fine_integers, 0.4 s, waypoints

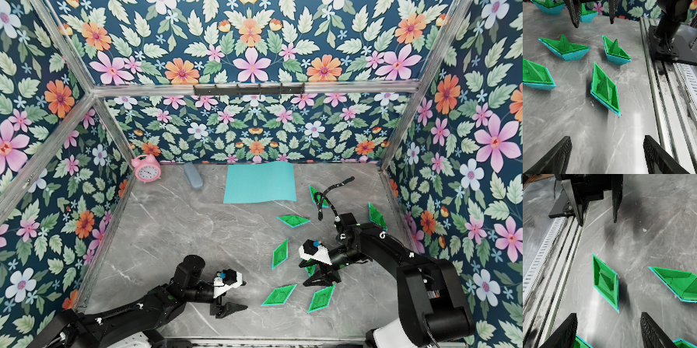R 197 -124 120, -22 82 -54, 97 10 -23, 56. L 143 62 89, 6 -90 -44, -99 -12 11, 68. Camera -85 -24 910, 65 4 -76, 2 -100 -3
19671,-12364,12035,-15685,-15376,-5949,5629,14347,6203,8939,16681,-13741,9253,6790

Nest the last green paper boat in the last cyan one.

20194,-12508,13134,-15572,-15400,-6211,5657,14921,6716,11900,15370,-14095,10618,6874
